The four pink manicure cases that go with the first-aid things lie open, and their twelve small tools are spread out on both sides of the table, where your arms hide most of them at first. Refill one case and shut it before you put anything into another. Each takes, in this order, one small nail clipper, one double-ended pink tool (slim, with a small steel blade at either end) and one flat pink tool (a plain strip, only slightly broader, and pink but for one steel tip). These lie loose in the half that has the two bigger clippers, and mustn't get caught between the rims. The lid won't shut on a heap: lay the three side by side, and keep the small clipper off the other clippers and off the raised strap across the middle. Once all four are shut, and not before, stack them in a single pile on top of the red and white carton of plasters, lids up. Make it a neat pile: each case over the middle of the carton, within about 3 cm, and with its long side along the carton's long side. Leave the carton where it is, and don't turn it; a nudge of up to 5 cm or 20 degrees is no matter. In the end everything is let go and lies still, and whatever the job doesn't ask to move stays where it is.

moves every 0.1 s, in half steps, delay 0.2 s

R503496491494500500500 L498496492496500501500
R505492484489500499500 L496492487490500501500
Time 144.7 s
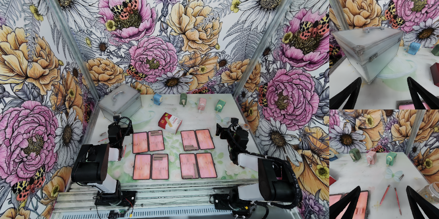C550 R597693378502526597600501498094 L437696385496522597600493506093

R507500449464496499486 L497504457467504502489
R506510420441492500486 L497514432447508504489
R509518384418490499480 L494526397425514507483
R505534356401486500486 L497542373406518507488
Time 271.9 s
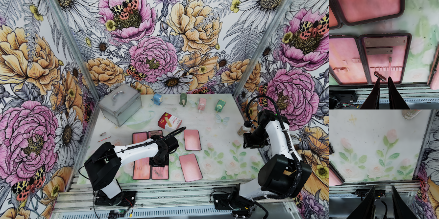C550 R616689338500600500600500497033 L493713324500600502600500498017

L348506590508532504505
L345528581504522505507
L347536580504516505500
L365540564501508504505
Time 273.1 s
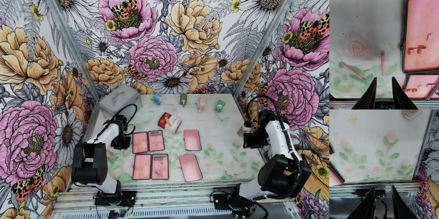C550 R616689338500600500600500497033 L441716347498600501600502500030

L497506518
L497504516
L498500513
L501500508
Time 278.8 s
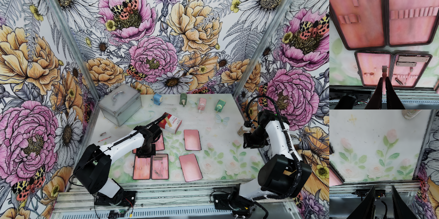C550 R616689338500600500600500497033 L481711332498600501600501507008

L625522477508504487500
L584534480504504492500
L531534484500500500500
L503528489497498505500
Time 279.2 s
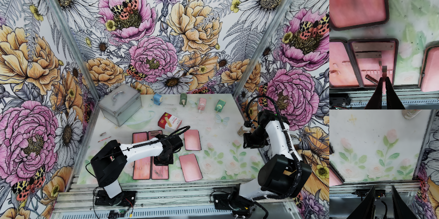C550 R616689338500600500600500497033 L501715324501600503600499501008

L497514490
L500504494
L503496497
L503494497
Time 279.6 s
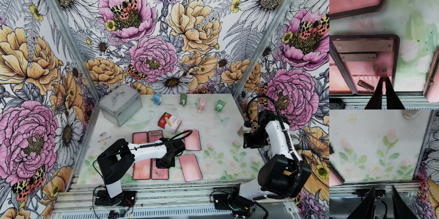C550 R616689338500600500600500497033 L503722323498600501600502501008

L503494497
L503494497
L503494497
L501494497
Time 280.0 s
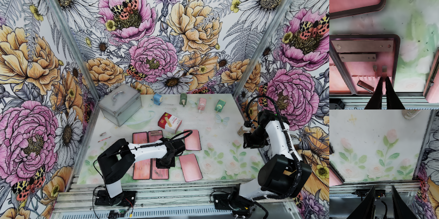C550 R616689338500600500600500497033 L504722322498600501600502502008

L500494500
L500494500
L500496500
L500496500
L500496500
L500496500
L501496502
L501496502
L501496502
L501496502
hold
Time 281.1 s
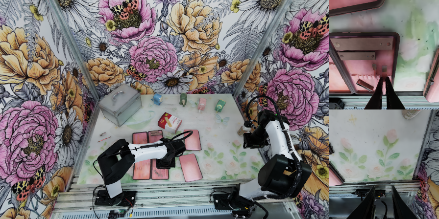C550 R616689338500600500600500497033 L504722322498600501600502501008

hold
hold
hold
L501500502502500499514
L501500502502500499508
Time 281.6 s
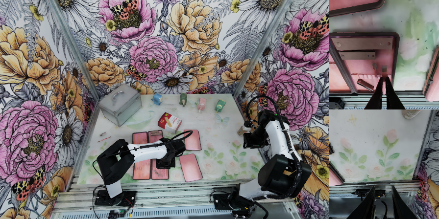C550 R616689338500600500600500497033 L504721322499600501600501501008

L501484502
L501468502
L495444504505504477509
L487426506511506457509
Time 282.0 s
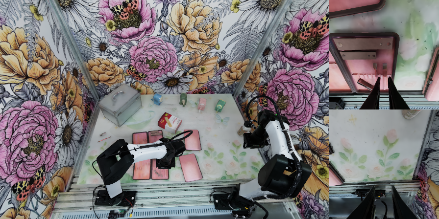C550 R616689338500600500600500497033 L504720322499600501600501501016

L461428489512516433521
L446438482512526419517
L426464467507530418525
L421476456506530420517
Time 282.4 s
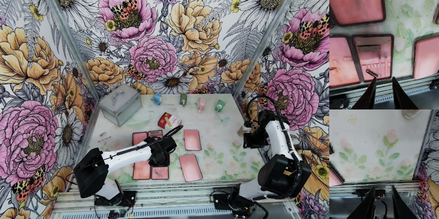C550 R616689338500600500600500497033 L498709322521597508598479499036

L425480463511520417524
L431480469514512412516
L422492506533506425523
L414500540550502440515
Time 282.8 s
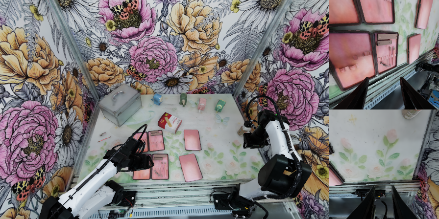C550 R616689338500600500600500497033 L478705319556582516583444498067

L425522541542500455514
L438540536531498465507
L474536510518502471505
L503526495511504475500
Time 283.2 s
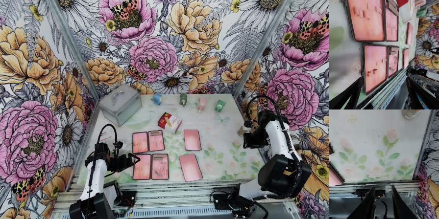C550 R616689338500600500600500497033 L460710325570564532566425505090

L514504498514504485500
L513498502511502488500
L508492506512500490500
L508492506509500489500
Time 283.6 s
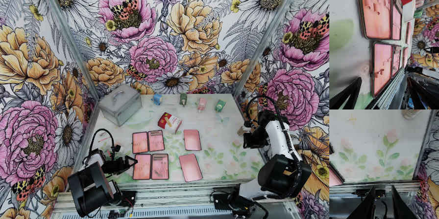C550 R616689338500600500600500497033 L458716324576558531559420505093

L508492504507498489500
L508494504507498487500
L508494504505498490500
L505496503502498493500
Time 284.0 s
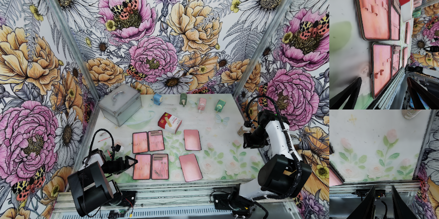C550 R616689338500600500600500497033 L458715324576556532559419502093

L503496503
hold
hold
hold
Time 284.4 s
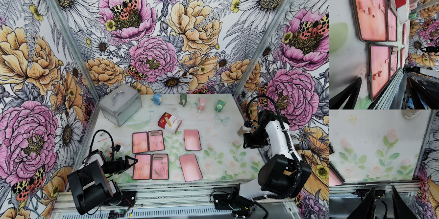C550 R616689338500600500600500497033 L459715324578553533556417501093

hold
L502506499
L502510499500498500500
L513510500
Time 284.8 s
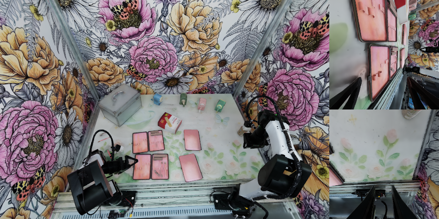C550 R616689338500600500600500497033 L459715325578553534555417502093

L521508502
L526508502
L527508504
L514508506495496504500
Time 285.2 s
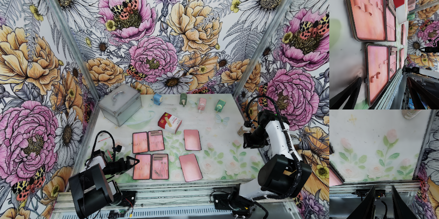C550 R616689338500600500600500497033 L462715324579551535554416500093

L504508505494494502500
L495508506492494502500
L497508503495496504500
L497508503
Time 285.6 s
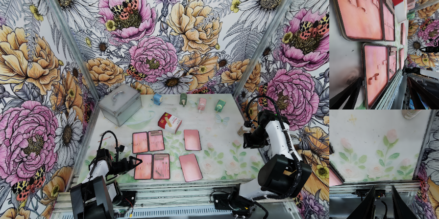C550 R616689338500600500600500497033 L465715325578551535554416501093

L496508501
L496508501499500504460
L496508501499500504460
L500502500501500502460
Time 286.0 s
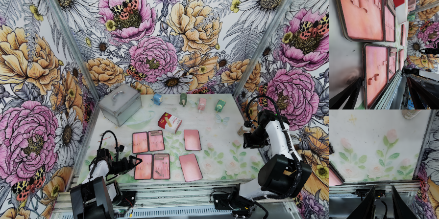C550 R616689338500600500600500497033 L465715325578552536555416503084

L502498499500502500460
L502496499499502498462
L502496499501500497481
L502496499
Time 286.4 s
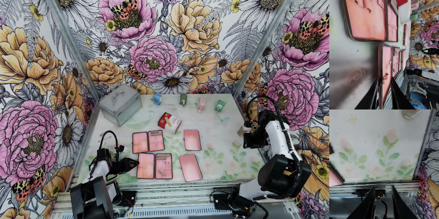C550 R616689338500600500600500497033 L464717325576554535557418503025

L502496499
L502496499
L502496499
L502496499
L502496499
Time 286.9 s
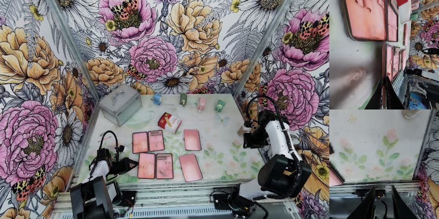C550 R616689338500600500600500497033 L464717325577554535557418503007

hold
hold
hold
L491508484471490514500
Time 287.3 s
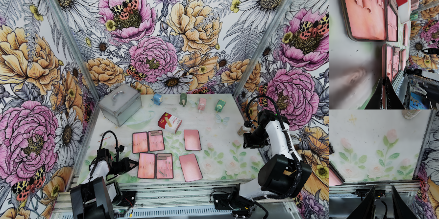C550 R616689338500600500600500497033 L464716325577554535557418503007

L479518467443476526500
L467490488454474552495
L455468510470476577495
L457450524483482591495
L458442532492480593506
